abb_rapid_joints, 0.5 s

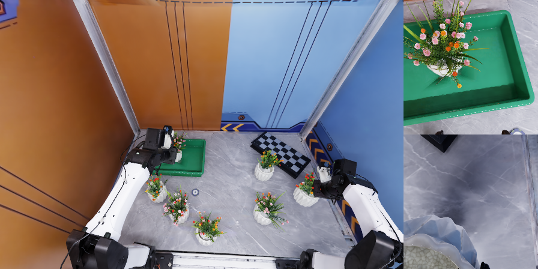R joints -23 78 57 -47 1 -14, 279 -428 127, 33 -16 -93, -18 -98 10, 11. L joints -10 80 78 -46 1 0, 375 242 258, 65 -12 -75, -17 -99 1, 43. Camera -65 74 852, 68 4 -73, 4 -100 -1
T_ROB_R: MoveAbsJ [-23.0,78.5,56.9,-47.0,0.8,-14.4], vmax, fine, tool0;
T_ROB_R: g_MoveTo 11.4;
T_ROB_L: MoveAbsJ [-9.5,80.2,78.3,-46.5,0.8,0.2], vmax, fine, tool0;
T_ROB_L: g_MoveTo 43.1;

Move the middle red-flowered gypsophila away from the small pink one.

T_ROB_R: MoveAbsJ [-38.4,74.3,49.5,-39.1,-2.6,-18.8], vmax, fine, tool0;
T_ROB_R: g_MoveTo 0.0;
T_ROB_L: g_MoveTo 43.8;
